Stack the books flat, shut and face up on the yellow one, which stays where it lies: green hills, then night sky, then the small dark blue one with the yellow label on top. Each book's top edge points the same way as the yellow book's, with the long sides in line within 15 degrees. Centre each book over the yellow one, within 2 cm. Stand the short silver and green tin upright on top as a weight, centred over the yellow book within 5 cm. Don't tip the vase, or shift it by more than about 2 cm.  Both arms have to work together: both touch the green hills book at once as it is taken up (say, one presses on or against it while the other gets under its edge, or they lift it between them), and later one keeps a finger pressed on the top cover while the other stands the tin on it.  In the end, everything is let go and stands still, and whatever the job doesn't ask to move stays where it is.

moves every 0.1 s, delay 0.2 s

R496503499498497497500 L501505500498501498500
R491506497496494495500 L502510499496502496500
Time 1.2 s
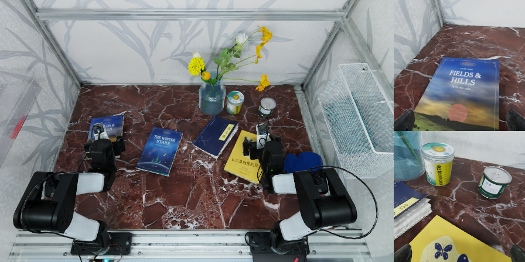C559 R561708370498538592598484508093 L404708369464537586593511534093

R480506497496489492500 L498513501494502493494
R469503498496485490500 L492514502493500490494
R455497499498480488500 L486513505492499488482
R448493499499477487500 L485511507492498487485
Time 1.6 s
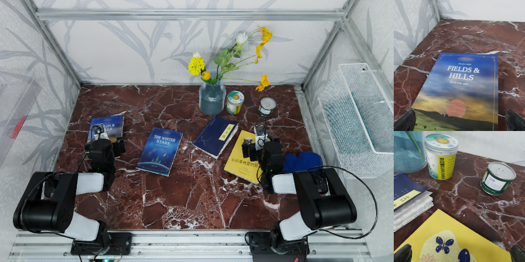C559 R559711369497542591597480513093 L404711369467542584594510532090

R443491496500475486500 L484512507492498487477
R441491494500474484500 L484513506491499487484
R440492492500473484494 L484515505491499487477
R441492491501474483494 L484513505491499486484
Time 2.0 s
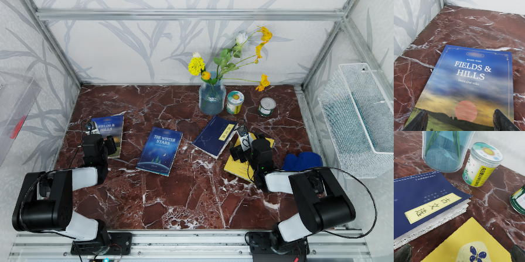C559 R540710369479546587586467538093 L397714371469552579593501536058

R442493490501474483495 L485512505491499486477
R442494489502474482500 L485511505491499486485
R443497489502475482500 L485511505491499486477
R443502488502475481500 L485512504491499487484
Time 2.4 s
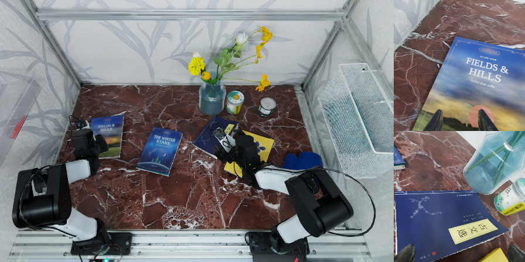C559 R523706367466548581570455556086 L391716372472561574592495539033

R443507487502475480500 L485512504491498487484
R444507487502476480500 L484512503492498487492
R444507488504476480493 L484511504492498486492
R444507489505477480493 L483510503493498486500
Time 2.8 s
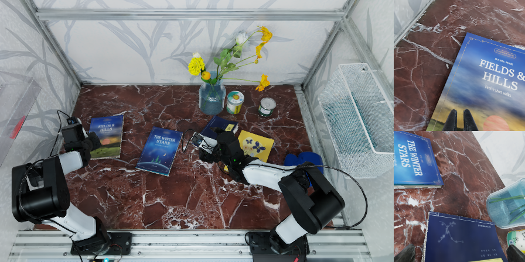C559 R504704365455552573545443569086 L384718374477569569590488542005

R444507490506478482495 L482507504494498488500
R443507491506479483500 L482505504495498490500
R442506492507481486500 L483504505497498493500
R440504493507481488500 L484504505498498495500
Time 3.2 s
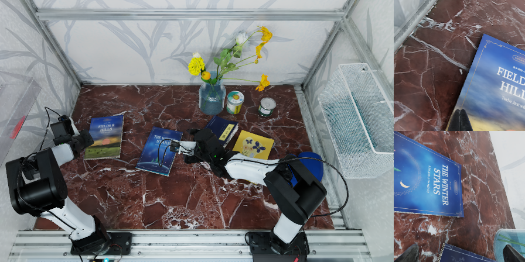C559 R484704362447556564517433573079 L377721375483575563587482546000

R441508492508481487500 L490511504498498496500
R443511492510481485500 L495516503499499497500
R445515492511480484500 L500520504
R446517491512480483500 L501520505
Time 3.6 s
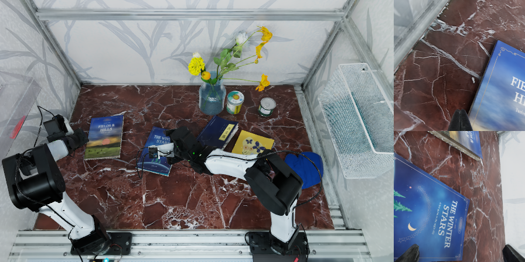C559 R464704361440556557495427568079 L373723376484578561585479548000

R450518492512481483500 L503517506
R454518491512482484500 L506515506
R460518491511484486500 L509511508
R465519491510485487500 L513509510
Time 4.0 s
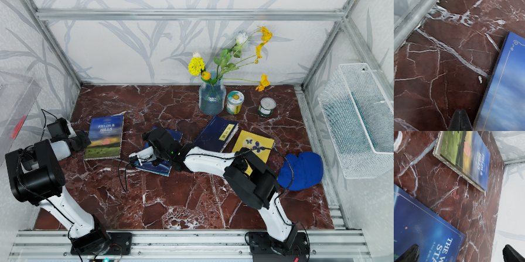C559 R445706359436558551473421555079 L373729377485579560585479549000

R471519492509488488500 L521508514
R475518493508489489500 L527508516
R483515494506492491500 L534508518
R489513495504494493500 L537508519498499498500
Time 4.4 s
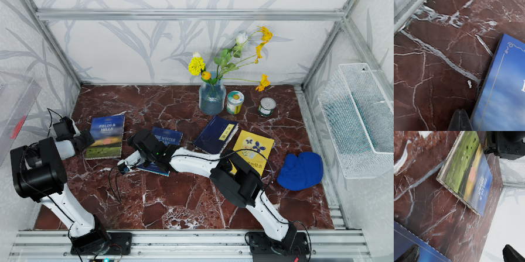C559 R433709357434559548458419541079 L376730380484577562585479548000

R495511496502497495500 L536508518497499497500
R497510497501498496500 L533508516497498497500
R498510497501499497500 L522505509497498497500
R497510497500499497500 L513502503497498498500
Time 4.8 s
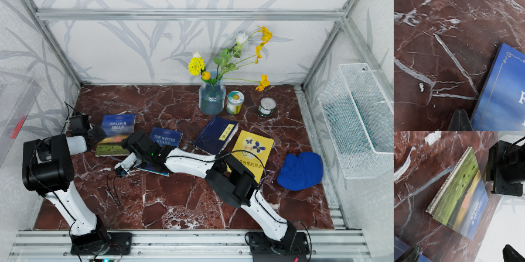C559 R430711356434559547452420535079 L387729387485576563586479546000

R497510497 L499488495496498498500
R497509497 L491475490496498498500
R499509497 L490469485498498494514
R500505498 L491463483502498491507
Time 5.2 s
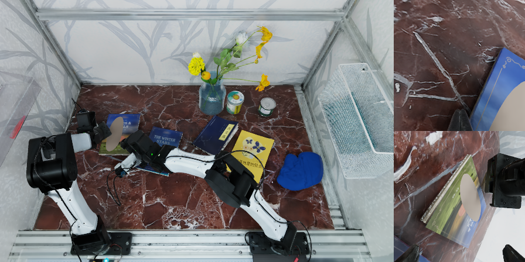C559 R429711356435560547451420535079 L391729389485577562585478547000

L497468481506498485517
L506480475507498479511
L513489469507498473530
L516490469508498470522
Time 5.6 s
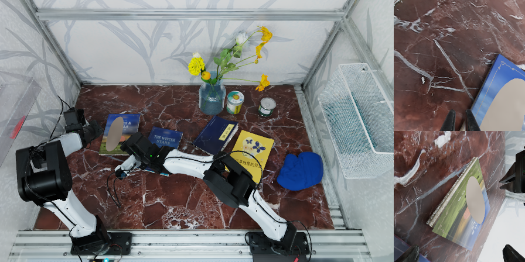C559 R429713356436561546450421535079 L388720384490577564582470549015

L516484473511498469533
L516479477514498469523
L516478479515499468533
L516480480515499468521
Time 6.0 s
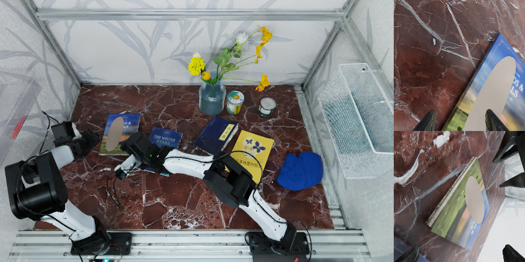C559 R429713356436561546450421535078 L390720372507574566568447551057

L516481481514500467518
L516481481514501466507
L514481484513502469500
L513481485512502472500
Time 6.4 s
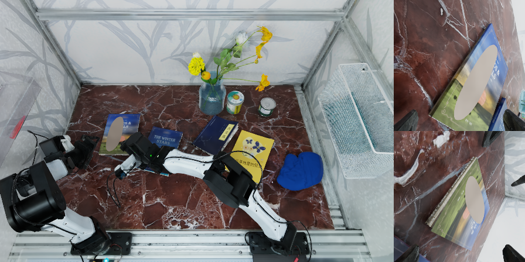C559 R429713356436561546450421535078 L393718362527561575541422548090

L512482491510503479500
L511485494508503484500
L508488498506503490500
L506491499505503494500
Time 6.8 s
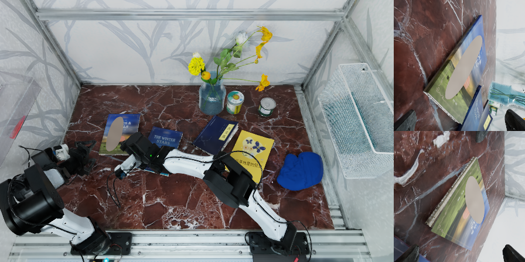C559 R429713356436561546450421535078 L395716358538548579523413543090

L504494500503502496500
L503496499502502497500
L503497499502501497500
L503498498501501497500
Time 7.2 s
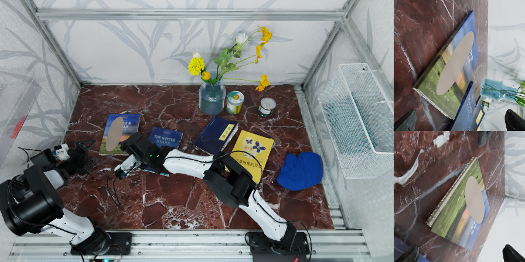C559 R429713356436561546450421535078 L396714358541544580519410539090

L502498499
hold
hold
hold
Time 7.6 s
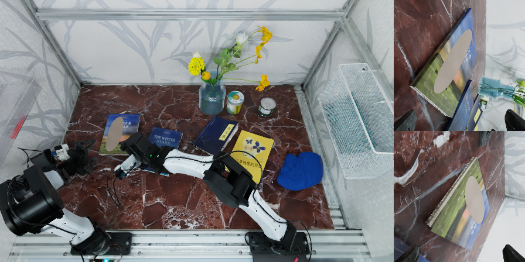C559 R429713356436561546450421535078 L396713358542542580518409538090

hold
hold
R502501506500497500500 L503501499500499500500
R503501512500493499500 L506501497500497500500
R506502522499486498500 L513501495500494500500
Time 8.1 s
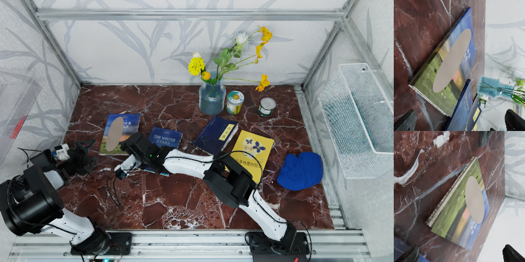C559 R429713356436561546450421535078 L397713358543542580517409538090

R510503531498480497500 L516499495500491502500
R508509527497481496500 L513497500502492504500
R504516515497483496500 L505497506503492505500
R496524498497486496500 L497500510503493504500
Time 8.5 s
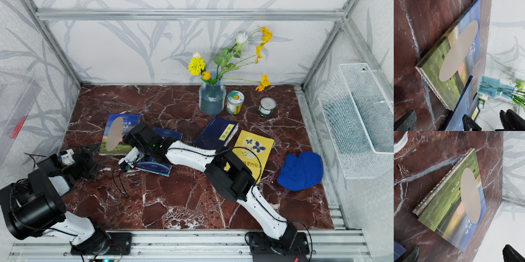C559 R431712365432561540446421529078 L402715354541543580512410541090

R490528486496489497500 L496503511502495504500
R490525486497492498500 L497506511501496503500
R490519489497494499500 L499509510501497503500
R491512492498495500500 L500508512501498503500
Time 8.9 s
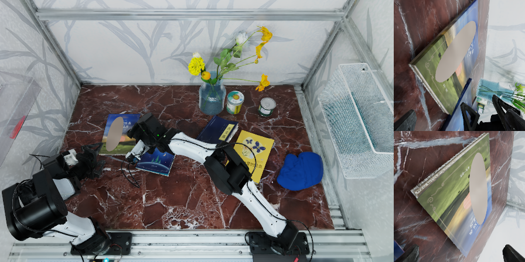C559 R432718370431564534442423525078 L403716356537542583512409541090

R490509494499496501500 L500507513502498504500
R491508493499497501500 L501505514502498504500
R490509494499497501500 L500502515502498504500
R489508494498497500500 L499501515502497503500
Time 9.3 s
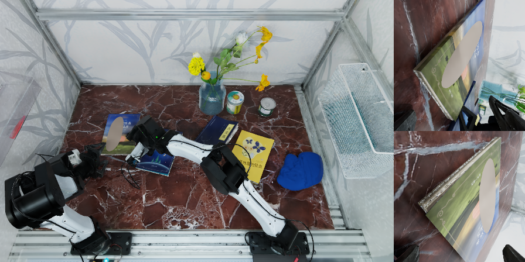C559 R430722370430564532441423525078 L405719358538543582512410541090

R488507495498497500500 L498501514501497503500
R489506495498497499500 L498501511500497503500
R490506494497497499500 L497501509499497502500
R490503493498497500500 L497501508499497502500
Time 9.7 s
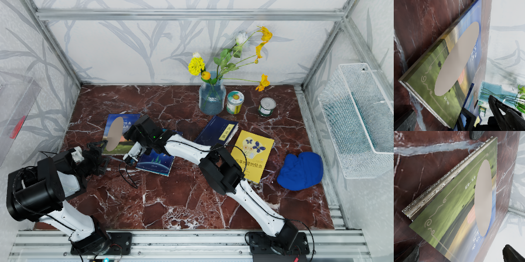C559 R427722372429563533442422523078 L406719361537541583513409539090

R490500493498498501500 L497501507500498502500
R490497493498498502500 L498501507
R488493494499498504500 L498501507
R486490495499498505495 L498501507
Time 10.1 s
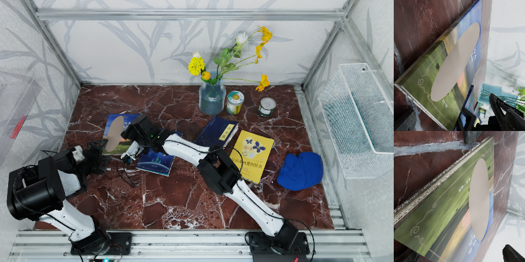C559 R424722373429562533442422523078 L406719362536541583512409540090

R485488496500498506495 L499501507500498502500
R482484497501498508493 L499501507499498502500
R481482496501498510495 L499501507499498502500
R481483496502498511486 L498501506500498502500
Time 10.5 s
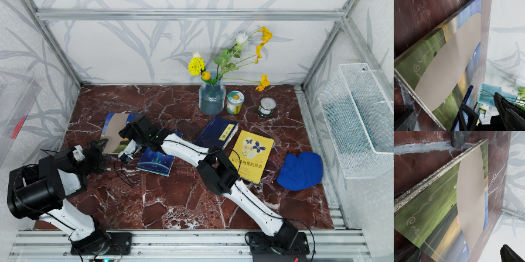C559 R422720374427560533444420522073 L406719363537541583512409539090

R482484496502498513488 L498501506500498502500
R485488493502497513477 L498501506500498503500
R488493491502497512483 L498501507500498503500
R494499487501497510472 L498501506
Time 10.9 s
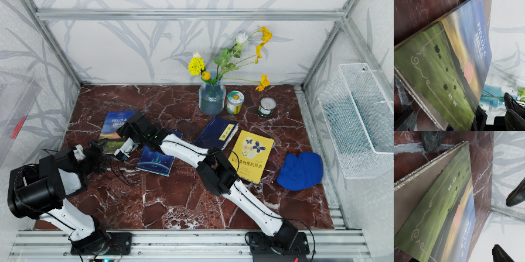C559 R418715375422552536451415519054 L406719363536541584512409540090

R495491485502498510481 L498501504
R495480487502498511474 L498501502
R494464490503498512484 L498501502
R494454495501497513485 L498501501
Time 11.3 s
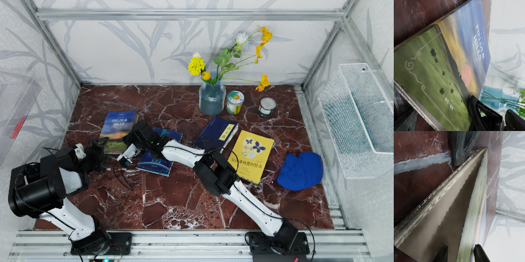C559 R419725372421550535454414519019 L406720365535542584513409540090

R504469499495498508492 L498501501
R509483501490498509500 L499500501
R511489500487498512500 L499499501
R512487501486499516500 L499496501
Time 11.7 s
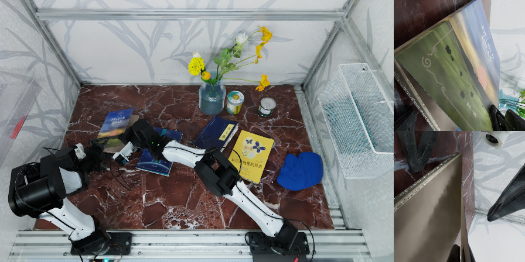C559 R416714372415538536464407513002 L406720365535542584513409540090

R512486501485500519500 L499494500
R510485501486501517499 L500494499
R508483500487501515499 L501493499
R506483500490501511499 L501493499
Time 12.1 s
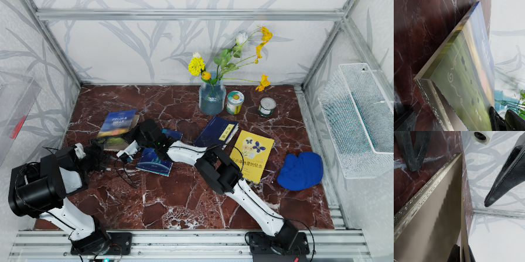C559 R419714373410529533477405519002 L406720365534542584514409540090

R504484499492500508499 L501493499
R503485499494500505499 L501493500
R503486498496499504499 L501493500
R503487498497499504499 L501494500
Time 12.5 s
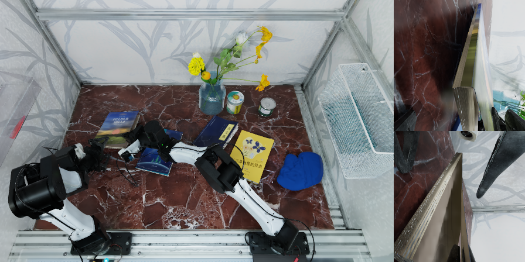C559 R420713373408523532485405526002 L406720365533543584513410541090

R503487498497499503499 L501495501
R502487498497499503499 L501497500
R501487498498499502499
R500489499
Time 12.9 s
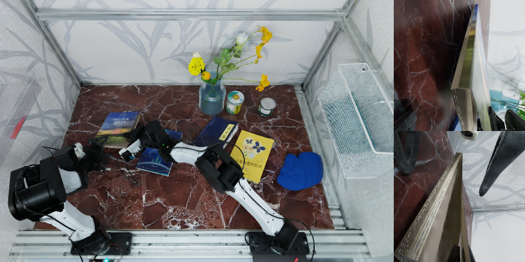C559 R420713373408522532487405528002 L406718365533543584514410541090

R499491499
R498492499
R498493499
R498493500
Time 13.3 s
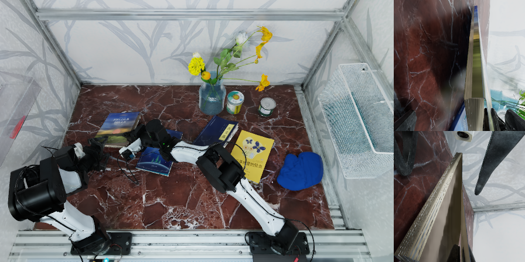C559 R421712373408523531487406531002 L406718365533543584514410540090

R498493500
R499494500
R499494500
R499494500
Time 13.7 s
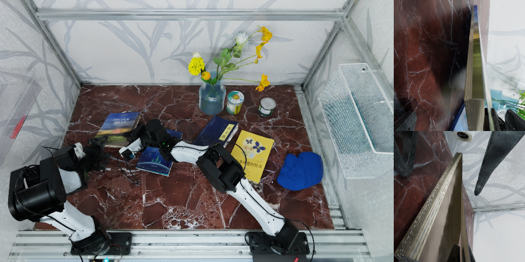C559 R421712373408523531487406531002 L406718365534542584514409540090

R499494500
R499495500
R499497501
R499498501
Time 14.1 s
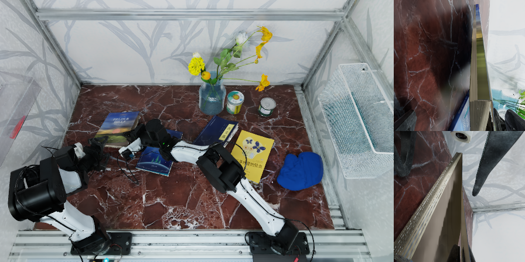C559 R421711373408523531487406530002 L406718365534542584514409540090

R499498501
R499498501
R499498501
R499498501
R499498501
R499498501
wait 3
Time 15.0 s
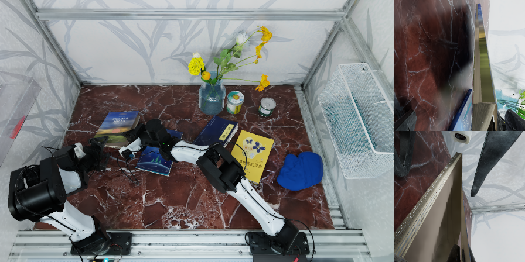C559 R421711373407522531487405529002 L406718365534542584514409540090

hold
R501502500
R501503500
R500503500
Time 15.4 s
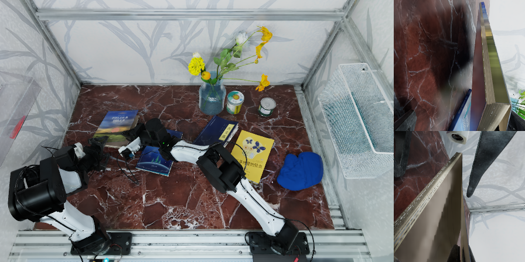C559 R421710373407521531488405529002 L406718365534542584514409540090

R500503499 L499500503500502500500
R500503500 L499499507500503499500
R501503500 L498498514501506499494
R501503500 L498499519501508499494
R500503500 L499503515500507497480
R501503500 L501505507500505495484
R501503500 L501503500501503493472
